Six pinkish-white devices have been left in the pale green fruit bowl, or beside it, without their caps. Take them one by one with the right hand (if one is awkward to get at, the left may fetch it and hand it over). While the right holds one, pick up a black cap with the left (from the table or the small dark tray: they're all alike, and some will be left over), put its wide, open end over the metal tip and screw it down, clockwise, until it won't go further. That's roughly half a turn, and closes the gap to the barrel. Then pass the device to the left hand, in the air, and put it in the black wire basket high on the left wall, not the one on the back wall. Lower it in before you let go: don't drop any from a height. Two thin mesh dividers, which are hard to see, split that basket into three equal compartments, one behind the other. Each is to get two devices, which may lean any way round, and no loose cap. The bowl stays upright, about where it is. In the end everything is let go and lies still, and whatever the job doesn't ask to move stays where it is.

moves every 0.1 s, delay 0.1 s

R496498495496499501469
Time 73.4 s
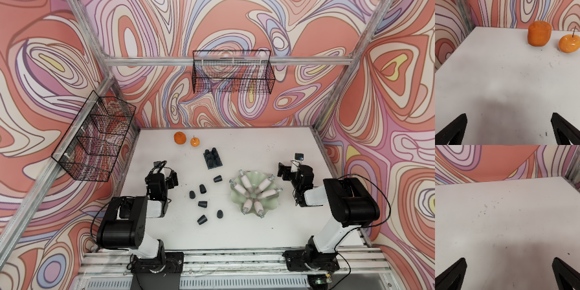C551 R595706387501539592600505496088 L435705374479543588598502522096

R492497490491498501469
R479487474484497507484
R467476461480495513500
R452474448471497522500
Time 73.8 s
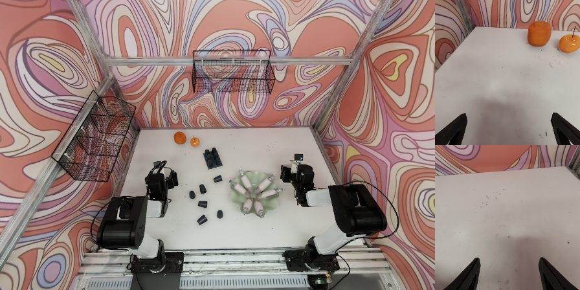C551 R591703381497548588600508499064 L435705374479543588598502522096

R446482438462500528500
R442494431453503528500
R444502425448505526500
R446508424444508519500
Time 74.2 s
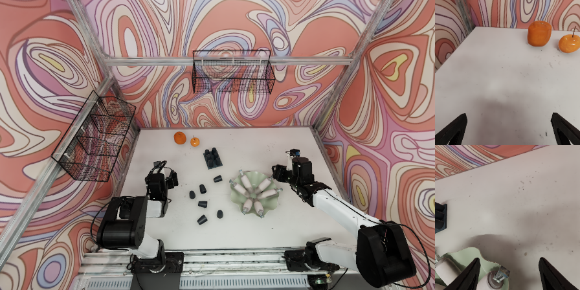C551 R570691367477569569594534497064 L435705374479543588598502522096

R449509424442510513500
R449504428443512506500
R451500429445514500500
R451503441455511494500
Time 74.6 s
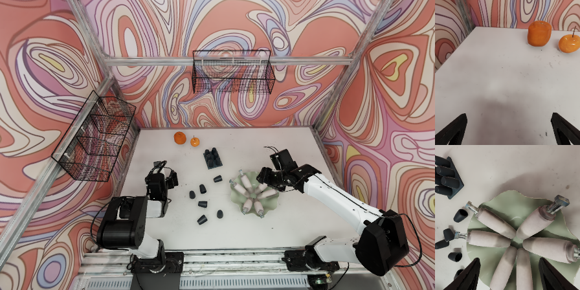C551 R547689348471592525589536472064 L435705374479543588598502522096

R453509454463507490500
R475516468474506489500
R494517479482506490500
R508508485489505493500
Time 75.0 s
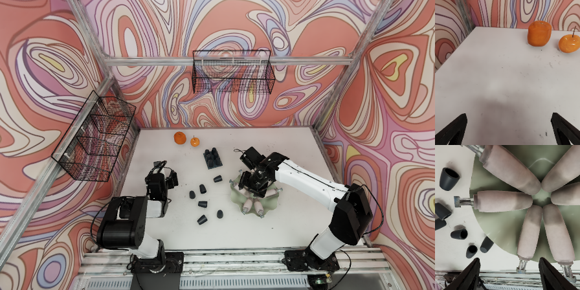C551 R535694340478597504590522463064 L435705374479543588598502522096

R508500491494503496500
R506499493496502497500
R505499495496501497500
R505499495497501497500
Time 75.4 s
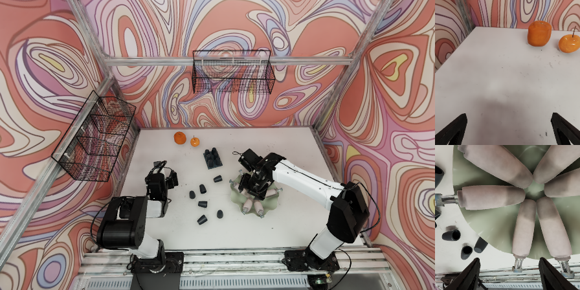C551 R536694339480598502590519461064 L435705374479543588598502522096

R505499495497501497500
R504499496497501498500
R503500497
R501500498
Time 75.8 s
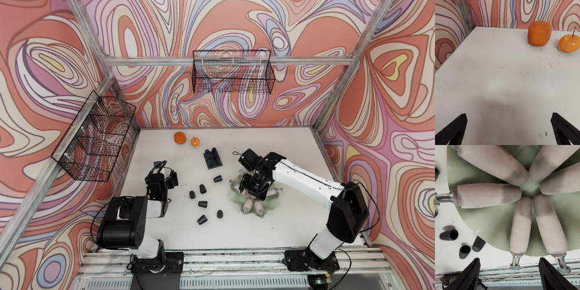C551 R537694338481598500590517460064 L435705374479543588598502522096

hold
hold
hold
hold
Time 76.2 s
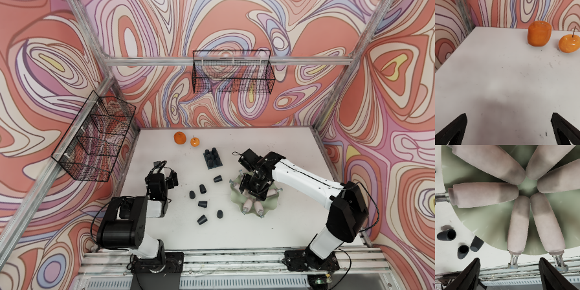C551 R537694338482598499590516460064 L435705374479543588598502522096

R503515496496501496476 L500499495495499498460
R507530491491501492476 L501499491490498495460
R508542489488501489487 L512485482487493479479
R509547487486501488500 L524471478486488463500
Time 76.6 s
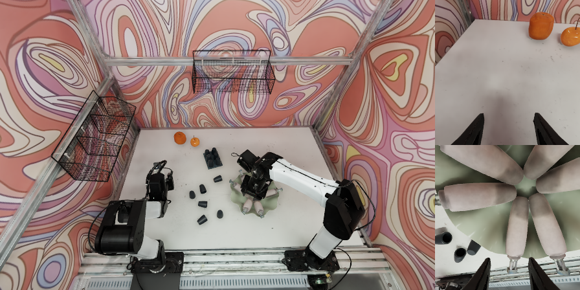C551 R538700337487599493590509458041 L435705371480550584597499524056

R504530493491501492500 L535471474484481450500
R498511500497500498500 L541484468479476442500
R497505501500500499500 L543510462470470441500
R496506501499500499500 L543523458464465443500
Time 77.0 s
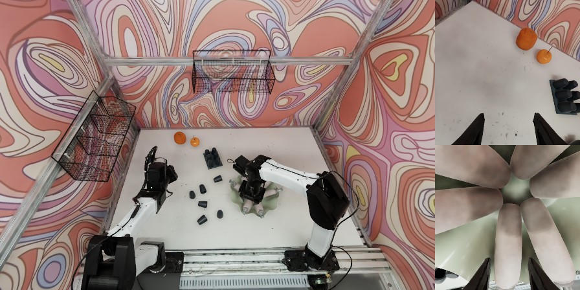C551 R538707337493599486590500457041 L447692367495564577580456542056

R498513499497500497500 L542517458463459448500
R500517497496500496500 L540509459462455452500
R501517496496499496500 L539502461462452459500
R500516496496499496500 L538500462462451464500
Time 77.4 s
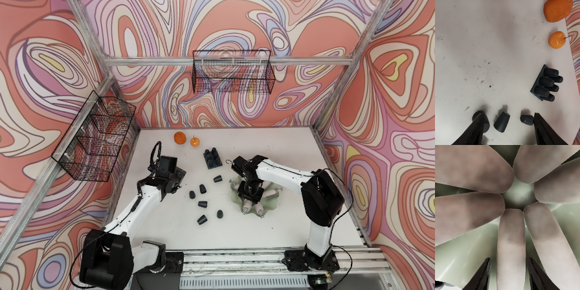C551 R538711337496598482590496457041 L461693359508584553532447579056

R500514497497499497500 L533510471465459477500
R501512497497499497500 L528520480468468487500
R500507497 L513528481474479496500
R500504497 L502529479479486500500
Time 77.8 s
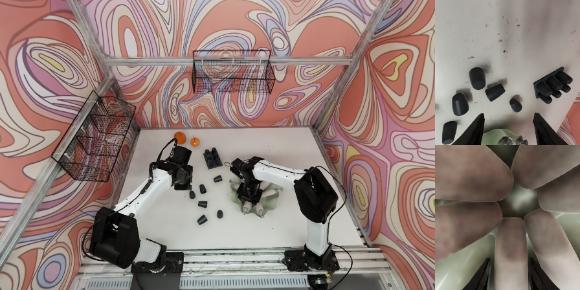C551 R538715336499598479590492457041 L472698355510595528494472596056

R500502498 L496517480486492501500
R500501497 L496509484491496501500
R500501497 L497506486493498501500
R500502497 L497506487493498502500
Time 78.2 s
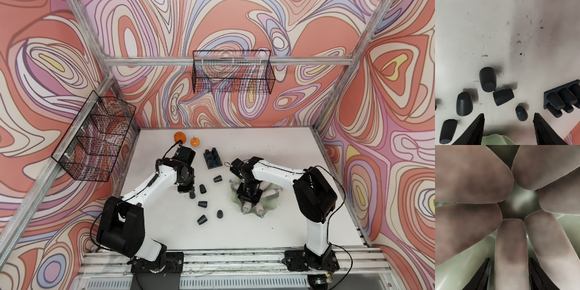C551 R538715336499598479590492457041 L472700354510596525490476597056

R500502497 L497506487493499502500
R500501497 L497506487493499502500
R500501498 L498505489495499502500
R501501498 L499503492496500501500
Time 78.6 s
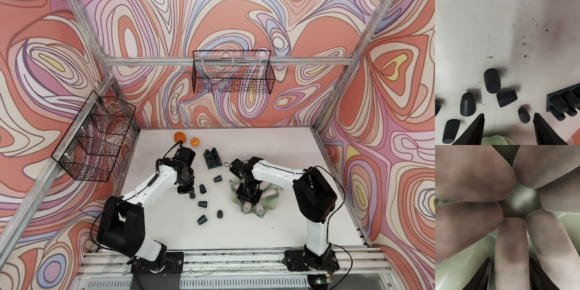C551 R538715336499598479590491457041 L471701352509597521488480597056

R501501498 L499502495
R501501498 L499501498
R501501498
R501501498
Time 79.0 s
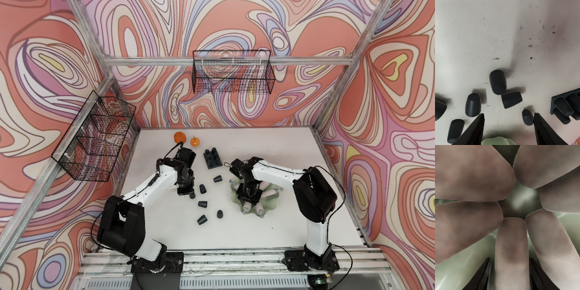C551 R538715336499598479590491457041 L471701351508598519489482598056

R501501498
R501501498 L500499502
R501501499 L500499502
R501501499
R501501499499500500460 L502504504499500500500
R501501499499500500460 L505509506497501501500
R500501500500500500468 L506518506494501503500
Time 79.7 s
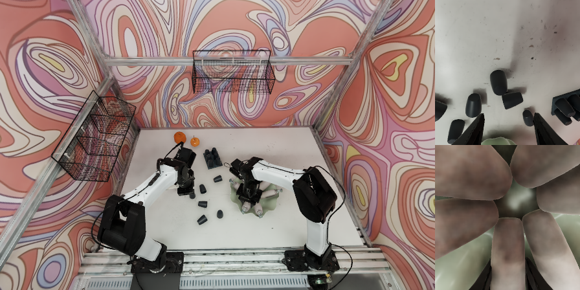C551 R538715336500598479590491458033 L471703351507598517489484598056

R501501500500500500468 L507523505492502503500
R501501500500500500468 L506526503491502504500
L504526503491501504500
R501495502503500502490 L503523503493501503500
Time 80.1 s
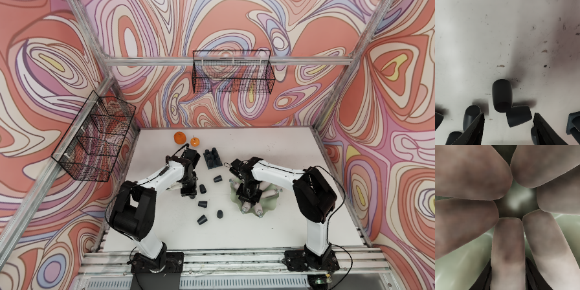C551 R538715336500598479590491458033 L472712351503600505490495599056

R502489504505500505490 L503520503494501503500
R501475506509500508490 L503511503497501502500
R499462509513501511490 L503503504
R491448520518508516490 L501500500500501501460
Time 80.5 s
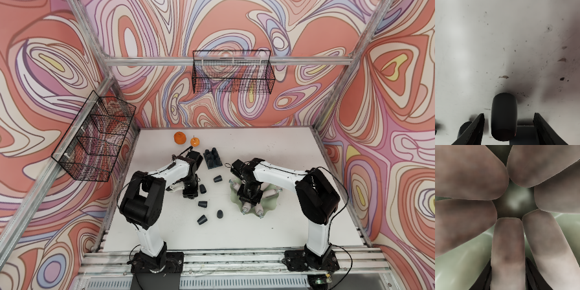C551 R539713335497598482591495458033 L473718351501600499491501600056

R483440531523514521490 L499501495499500501460
R474442547525524526490 L498502495499500501465
R469448559525530529490 L498502496499500501469
R464454567523534533490 L498490496504500499469
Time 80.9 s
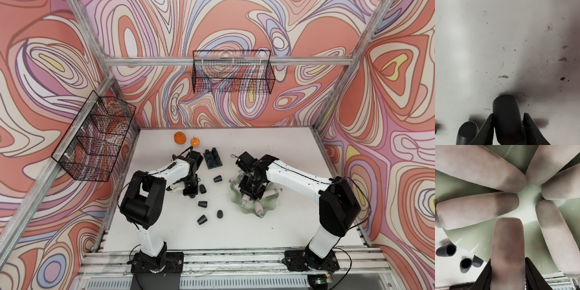C551 R533699346475596507578525443033 L473718351501600499491501600033

R462454572522536536490 L499478496508500498469
R461461573520535537490 L499459497515500495490
R461464574518533538490 L501444501521500492490
R464464567516528535490 L511433506529503487490
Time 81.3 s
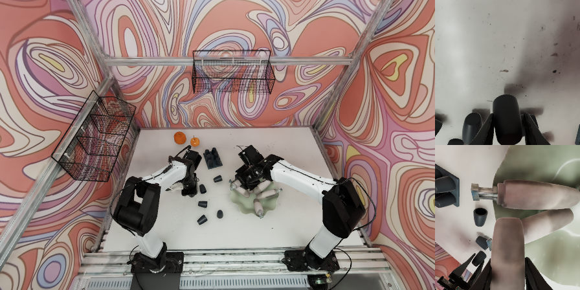C551 R525696360459587527551547428033 L473709351506599511490490599033

R467464560514523532490 L521429510535505483490
R475466544512516524490 L535424507541510478490
R483467531511510518490 L546418505546514473490
R490469523510506513490 L551413502548516470490
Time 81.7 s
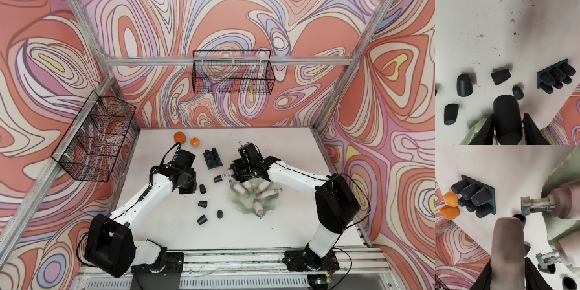C551 R519694370449576540527558423033 L480687350526586544493456589033

R493473518509504510490 L552408501549517468490
R494474517508503508490 L551430508540515473490
R495474516508502508490 L551452514531513478490
R495476515508502507490 L539480519518508487490
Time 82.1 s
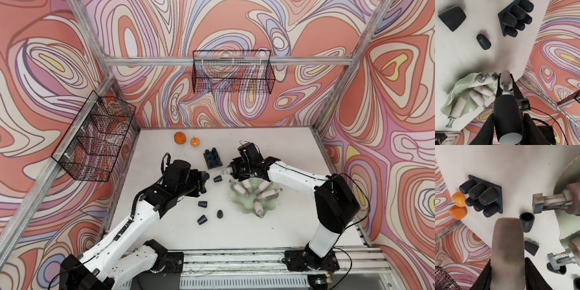C551 R518693373447573543523561424033 L496671350554555564492428569033

R496478512507501506490 L526496519510504493490
R496481508506500504490 L514493514508501495490
R497485504504500503490 L509485510508500495490
R498487502503500502490 L507482506509500495490
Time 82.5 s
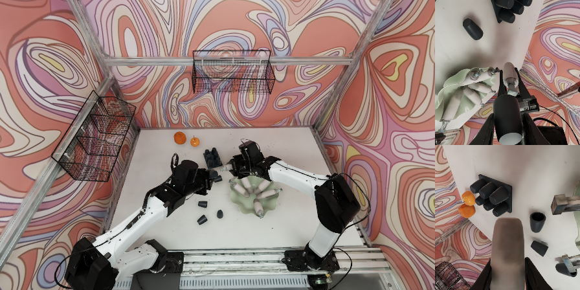C551 R517691375446570546520564426033 L499674352555555563493428569033

R499488502 L505482506508500495490
R499490501 L505483506508500495490
R499494501 L504484506507499496490
L503486505506500496490
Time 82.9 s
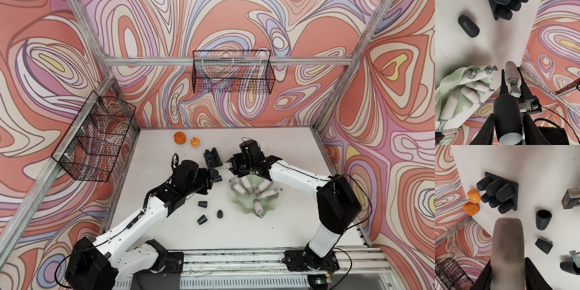C551 R517687375444568547519566427033 L500672353557552564492426567033

R500502499 L502488504505499497490
R500502499 L501491502504499498490
R500502499 L500494501
R500502499 L499497500
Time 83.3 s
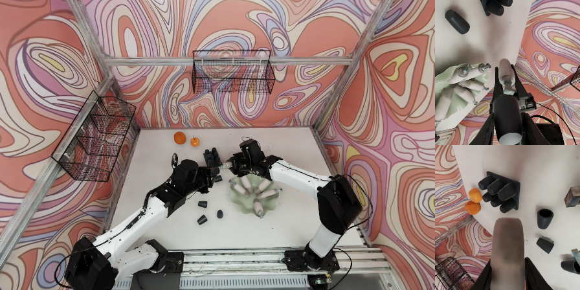C551 R517687375444568547519566427033 L501670354557548566490424564033

R500502499
R500502499
R500502499
R500502499
R501502500
R501502500 L505498505499501500505
R501502499 L511495510
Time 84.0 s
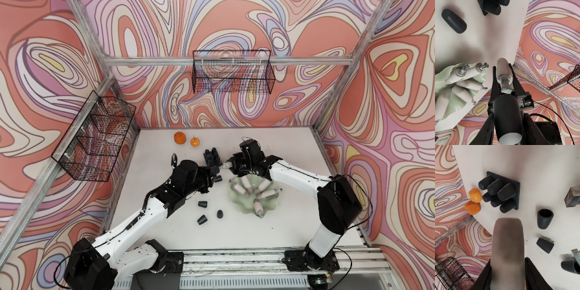C551 R517687375444568547519566427033 L501669354557547567490423563033

R500502499 L515499514498502501500
R500502499 L517500517497502501500
L514503513497501501500
L511504509497501501500
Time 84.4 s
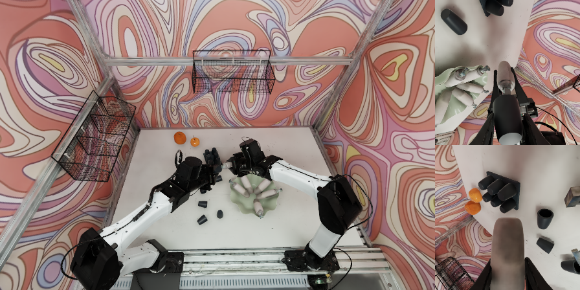C551 R517687375444568547519566427033 L504673358556552564492426567033

L508500505
L506495504
L505492504
L505492504
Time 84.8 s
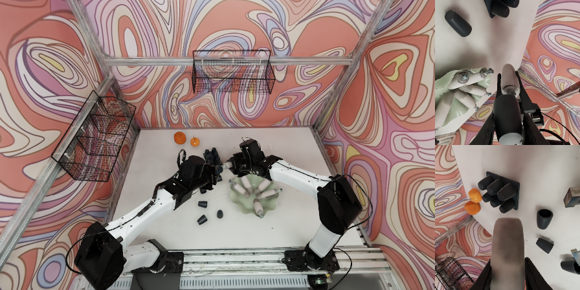C551 R517688375444568547519566427033 L504675358556554563493427568033

L505492504
L505492504
L504495503
L503499501
L502502499
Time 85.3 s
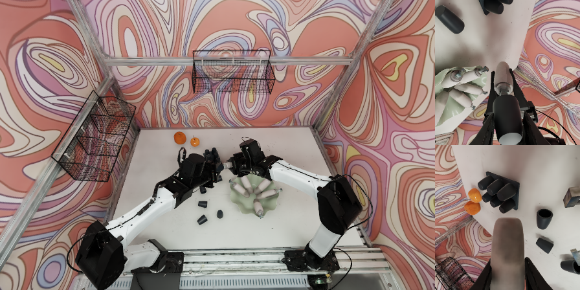C551 R517688375444568547519566427033 L505672359556552564492426567033

L501501499
hold
hold
hold
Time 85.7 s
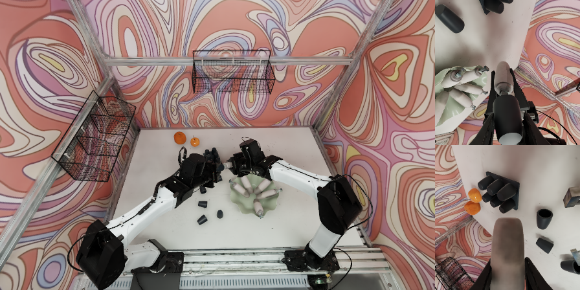C551 R517688375444568547519566427033 L506672359556552564492426567033

hold
hold
hold
hold
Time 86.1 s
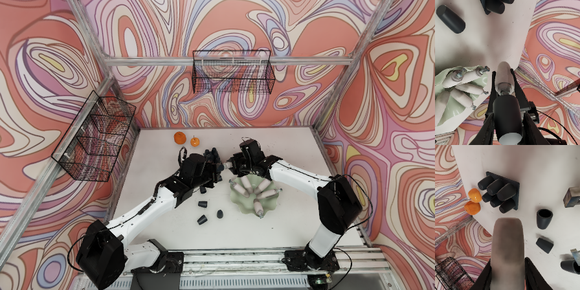C551 R517688375444568547519566427033 L506673359556553563492427568033

hold
L505503506500500501500
L509507512499500502500
L508516513501498503500
L505521510504496504500
R497499497 L502520507506495504500
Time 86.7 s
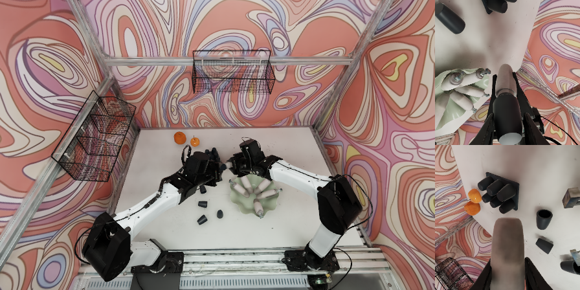C551 R517688375445569547519566427033 L509676362555555563494427569033

R494498494500499500490 L502521505505495504500
R494497495 L500520502503497505500
R493497495 L498519499501499505500
R489494494500495501490 L496518498505506510500
